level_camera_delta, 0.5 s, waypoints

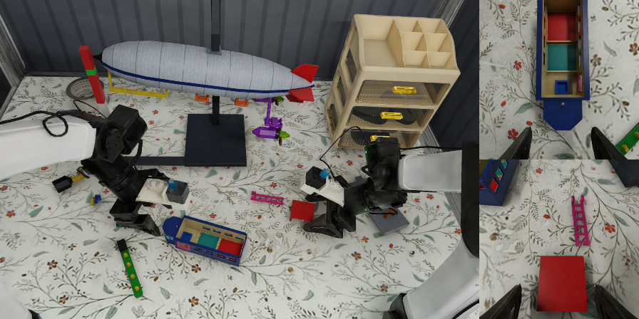R 187 668 400, -71 70 13, 19 1 98, 70. L -125 637 361, 49 86 -14, -28 1 -96, 58. Camera 696, 4 78 63, 100 -5 0

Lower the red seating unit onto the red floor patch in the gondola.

R501503502501501499499 L500500500500500500500
